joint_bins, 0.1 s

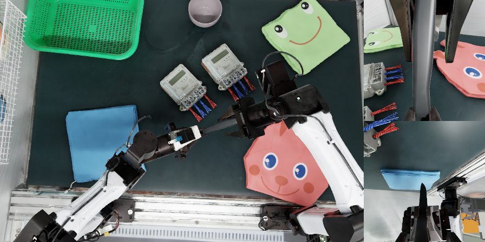R joints 24 101 88 -70 -45 99, 265 -52 203, -22 67 -71, -95 -32 -1, 40. L joints -38 78 26 35 29 11, 248 11 170, 37 -89 -26, -93 -37 -4, 15. Camera 175 59 940, 13 1 -99, 4 -100 0

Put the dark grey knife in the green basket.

124 131 136 118 128 121 108 130 123 128 122 116 118 0
